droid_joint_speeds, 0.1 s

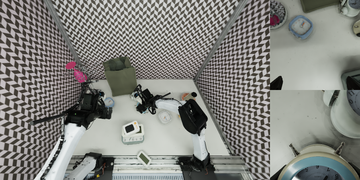R joints 37 123 85 -22 -6 -12, 397 24 26, 31 38 -87, 78 -63 0, 83. L joints -9 59 59 -55 1 0, 264 268 210, 55 -8 -83, -15 -99 0, 93. Camera -42 65 794, 63 1 -78, 0 -100 -1

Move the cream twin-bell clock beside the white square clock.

[0.00, -0.13, 0.19, -0.33, 0.00, 0.00, 0.27, 0.00, 0.00, 0.00, 0.00, 0.00, 0.00, 0.00]
